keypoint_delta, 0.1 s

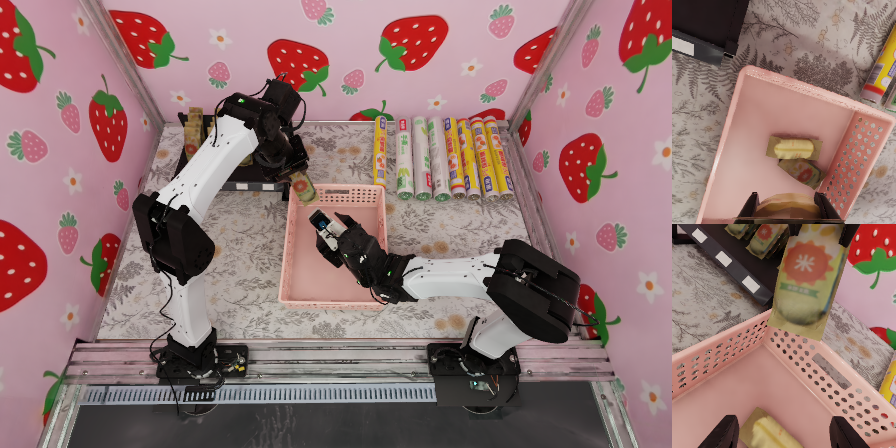R -23 741 441, -46 34 82, 73 -38 57, 56. L -100 676 542, 24 95 22, 91 -29 31, 32. Camera 889, -1 86 51, 100 1 0

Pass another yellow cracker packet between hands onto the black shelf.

R512490519496539454466544473 L487506527476509505478496519
